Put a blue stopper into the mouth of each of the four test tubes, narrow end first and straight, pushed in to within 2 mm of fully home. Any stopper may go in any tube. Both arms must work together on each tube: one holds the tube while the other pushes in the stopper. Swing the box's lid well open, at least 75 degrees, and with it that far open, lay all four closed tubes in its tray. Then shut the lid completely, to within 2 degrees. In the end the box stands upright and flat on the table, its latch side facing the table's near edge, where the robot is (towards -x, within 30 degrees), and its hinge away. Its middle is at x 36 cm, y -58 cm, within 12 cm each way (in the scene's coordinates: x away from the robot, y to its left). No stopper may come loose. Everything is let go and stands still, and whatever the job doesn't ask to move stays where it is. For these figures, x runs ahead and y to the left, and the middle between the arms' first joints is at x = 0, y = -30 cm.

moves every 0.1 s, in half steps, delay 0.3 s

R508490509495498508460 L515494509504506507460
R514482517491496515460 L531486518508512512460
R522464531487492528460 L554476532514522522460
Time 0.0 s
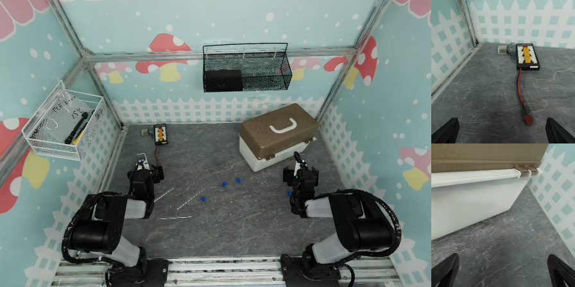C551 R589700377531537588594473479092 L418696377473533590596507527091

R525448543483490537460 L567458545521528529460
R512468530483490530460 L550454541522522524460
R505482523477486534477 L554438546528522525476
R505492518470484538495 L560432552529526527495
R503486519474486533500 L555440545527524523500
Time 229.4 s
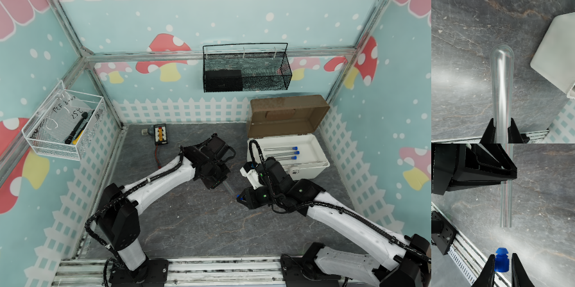C551 R517676329438576521574547548014 L504684351539590520576457548013

R501506497 L515452512512502490490
R501506497 L511458510511502491490
R501506497 L508468505507502493490
R500506496 L504476502506502494490
R501506497 L503480501504500495490
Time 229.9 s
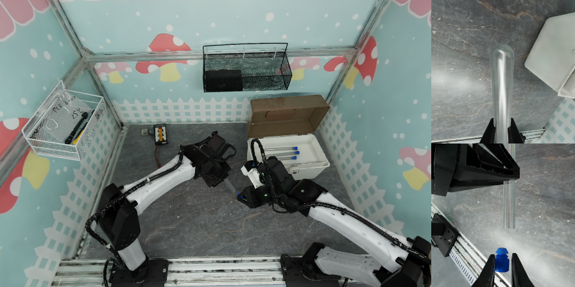C551 R518675329438575522574548547014 L505681352541588522575454547013

R501506497 L502484499
R501506497 L500490500
R501506497
R501506497
R502506499
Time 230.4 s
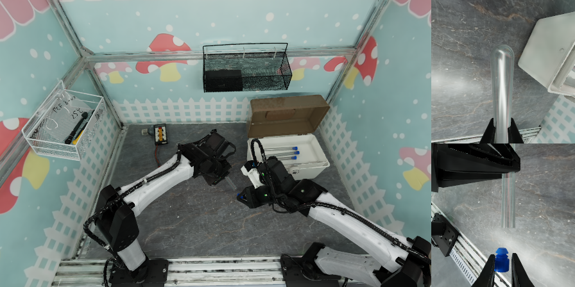C551 R518675329437575522574548547014 L506678353543587524574451546013

R502506499
R500506507
R499506513
R498504516
R494498516
R489490516
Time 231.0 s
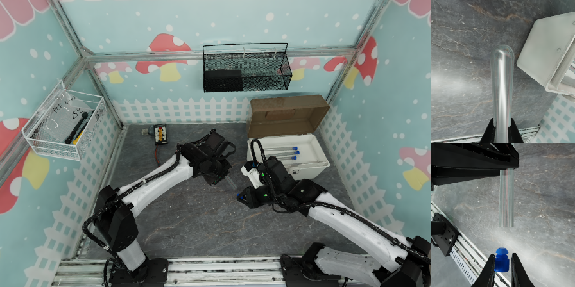C551 R518677330438576521575548546014 L506678353543587524574450546013

R487488520506496501490
R484484522507498503490
R485478521508498505490
R486474516509498506490
R490472514508498505490
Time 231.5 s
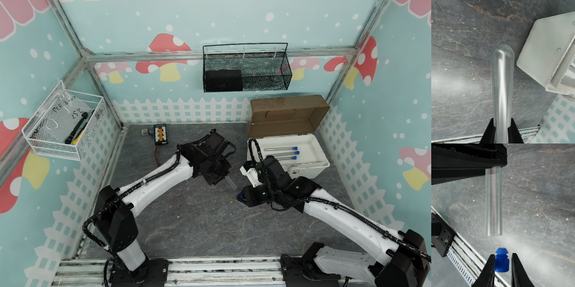C551 R517680331440578519576548545014 L506678353543587525574450546013

R490474511508498505490
R490474511508498505490
R494478509507498503490
R494482509507498503490
R496488505
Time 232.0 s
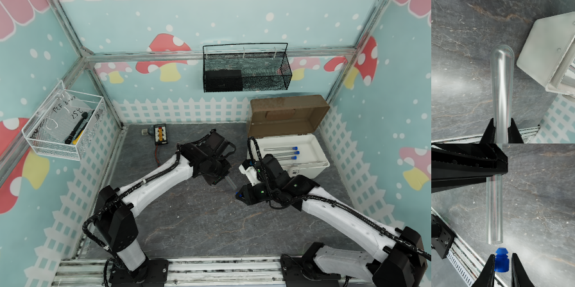C551 R517679332439577520575548546014 L506678353543587525574450546013

R499496503
R499496503
hold
L499504498
L498504497
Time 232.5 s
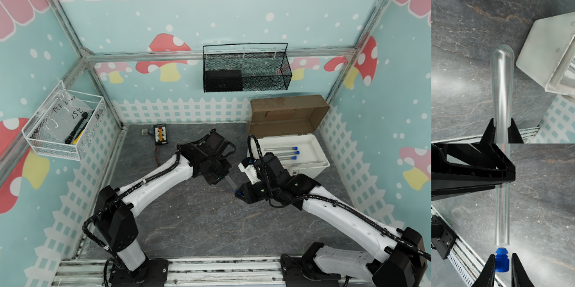C551 R516676333438576521574548548014 L506678353544586525573450546013

L498504497
L498504497
R500498504 L498504497
R502496503 L498504497
R502496503 L498504497
R502498503 L498504497
R503498505 L498504497
R503500505 L498504497
R503500505 L498504497
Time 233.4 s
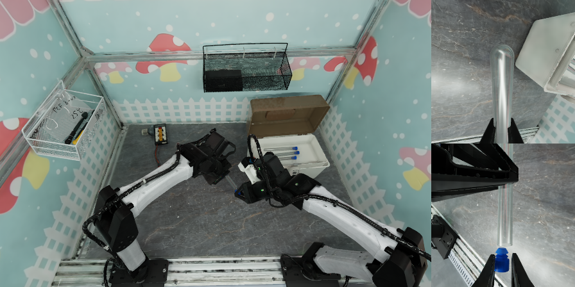C551 R516676333437575521573548548014 L506678353544586525573450546013

R502500503 L498504497
L498504497
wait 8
R498502504
R497502509
R493502514
R491500515
R493500514
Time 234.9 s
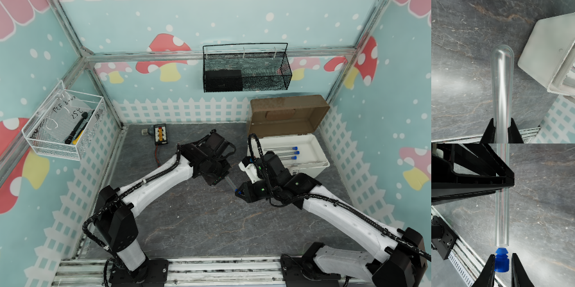C551 R516676334438575521574548548014 L505678353543587524574451547013

R494500516
R495498515 L504498500
R496498512 L506498498
R498496508 L507498496
R498496508 L508498495
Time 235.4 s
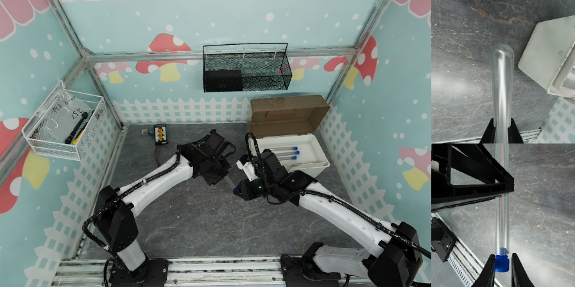C551 R514676336438576521574547548014 L505678354541587526574451546013

R498498508 L508498495
R498496508 L507498496
R498496508 L507498496
R498496508 L507498496
R497496507 L507498496
R499496506 L507498496
R499498506 L507498496
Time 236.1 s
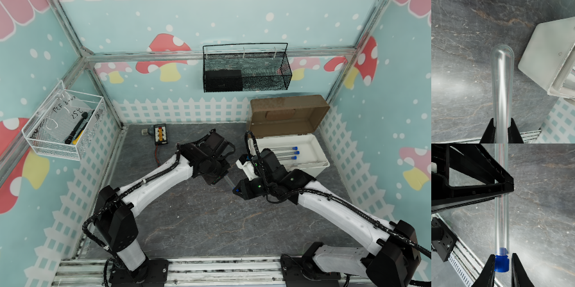C551 R514676336438576520574548547014 L505678354541587526574451547013

R499498506 L507498496
R499496506 L507498496
R499496506 L507498496
R499498506 L507498496
R499498506 L507498496
R499498506 L505498497
R498498504 L505498497
R498498504 L505498497
R498498504 L505498497
R498498504 L505498497
R498498504 L505498497
R498498504 L503498498
R498498504 L504498495
R498498504 L504498495
R498498504 L504498495
R491484520510502505490 L512502478494508499490
R482472535518504510490 L522504460489512498490
R476456551527506516490 L530506440483518496490
R469440567535508521490 L537508421478522495490
R469440567535508521490 L537508421480522494490
R469442567535508521490 L537508424481522496490
R476456551526506514490 L528506444486516497490
R482470538518504510490 L521504458489512498490
R482472535516504511490 L520504461489510498490
R487482525512502507490 L515504471494508499490
R491488515508502505490 L510502482497504499490
R494494509504502502490 L507500488
R496498505500500500490 L504500495500500500490
R497500502 L502500496
R499504498499500498490 L500500500
R500506493496500498490 L498498504503498501490
R502508492 L497498507
R499504498 L500498500
R497500502500500500490 L504500495500500500490
R497500502 L504500495
R497500502 L504500495
R497500502 L504500495
R497500502 L504500495
R497500502 L504500495
R497500502 L504500495
R497500502 L504500495
R497500502 L504500495
R497500502 L504500495
L504500495
R497500502 L504500495
L504500495
R497500502 L504500495
R497500502 L504500495
R497500502500500500514 L504500495
R497500502500500500510 L504500495
R497500502500500500508 L504500495
R503506486493498497500 L481502519507492507490
R510512475490498495500 L464504540513484513490
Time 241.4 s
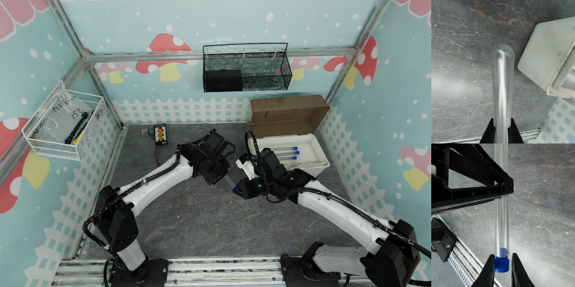C551 R513676339438575523574547548024 L508678350546586521574450545013

R510514472488498493500 L460504542514484515490
R512514474488498493500 L468504535513486513490
R511512476490498495500 L472504527512490511490
R508508483492498498500 L480504520509492511490
R506504484 L484502515508494509490
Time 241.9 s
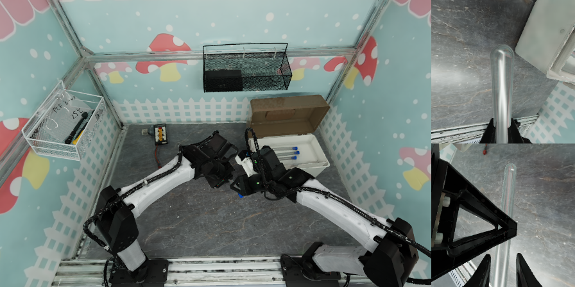C551 R513675340438574524574547548023 L509678349548586519573449545013

R506502484 L489502509506496506490
R506504484 L493500504
R507510486496500498500
R506514487
R505518490
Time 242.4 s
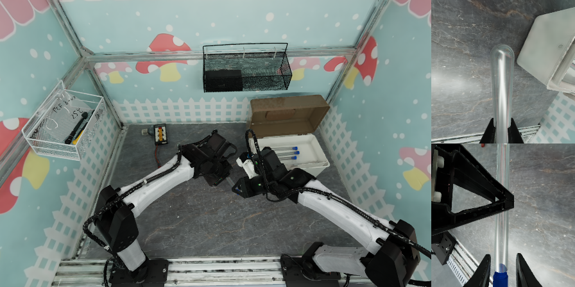C551 R514675337438575523574547548023 L507678352543587524574451546013

R502516492
R501514494
R501514494
R501514494
R501514494
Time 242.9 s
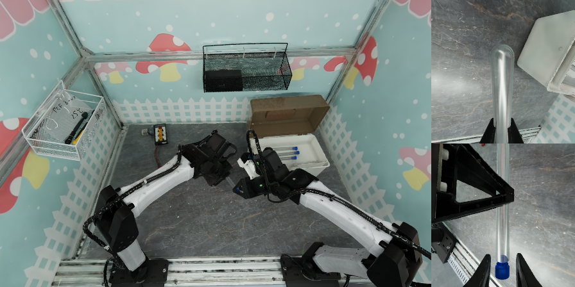C551 R515675337438576522575547547023 L506679352543587524574451546013

R501510497
hold
hold
R499500498
R502500496
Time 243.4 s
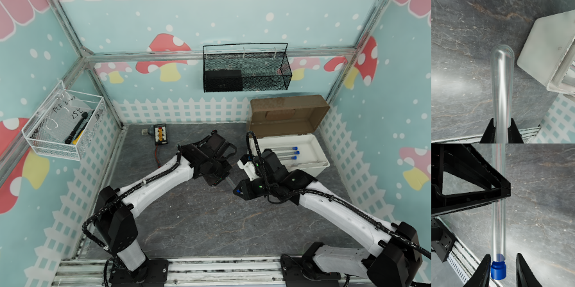C551 R515677336439577521575547546023 L506678352543587525574450546013

hold
R503494501
R499494503504500502477
R499496503503500501477
R504498502502502499487
R502498503502502499487
